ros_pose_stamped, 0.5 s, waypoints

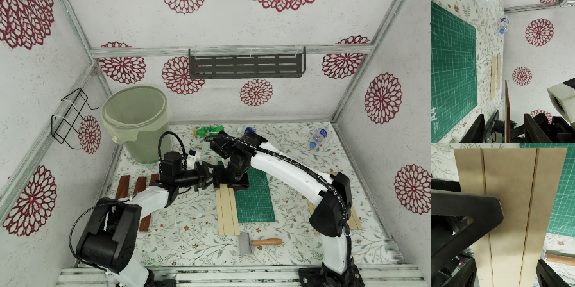R 272 20 182, 0 25 -97, 0 -97 -25, 67. L 339 43 173, 26 -93 -26, 1 -26 96, 43. Camera -104 68 878, 64 -3 -77, -7 -100 -2
right_pose: {position: {x: 0.2723, y: 0.0205, z: 0.1821}, orientation: {x: -0.992, y: 0.001, z: -0.001, w: 0.128}}
right_gripper: {position: 0.0671}
left_pose: {position: {x: 0.3389, y: 0.0426, z: 0.1727}, orientation: {x: 0.789, y: 0.081, z: 0.100, w: 0.601}}
left_gripper: {position: 0.0432}

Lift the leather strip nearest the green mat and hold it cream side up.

right_pose: {position: {x: 0.2722, y: 0.0204, z: 0.1819}, orientation: {x: -0.992, y: -0.001, z: -0.005, w: 0.129}}
right_gripper: {position: 0.0609}
left_pose: {position: {x: 0.3390, y: 0.0426, z: 0.1768}, orientation: {x: 0.787, y: 0.077, z: 0.104, w: 0.603}}
left_gripper: {position: 0.0424}
